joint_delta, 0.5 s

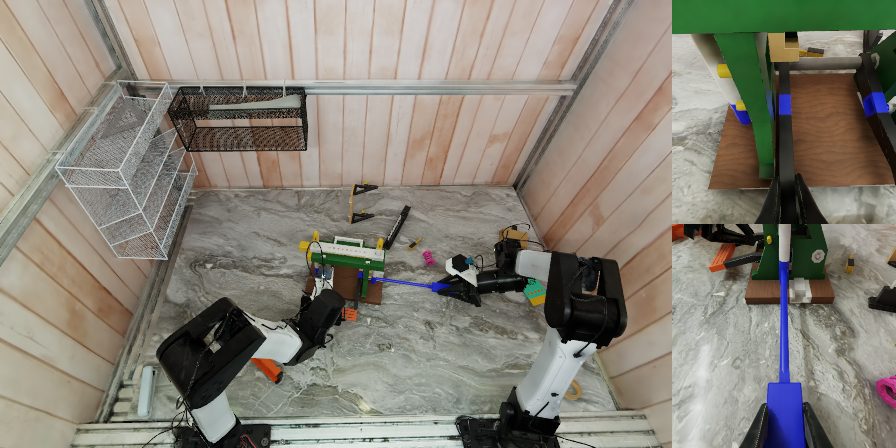R joints -11 112 61 -39 -59 -90, 340 -224 42, 16 85 -51, 98 -19 -1, 24. L joints -46 99 33 29 -29 -20, 332 82 39, 83 -16 -53, -19 -98 0, 10. Camera -123 71 887, 63 -2 -78, -2 -100 0

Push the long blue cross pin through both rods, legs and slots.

R512496494529500522476 L500500500500500500490
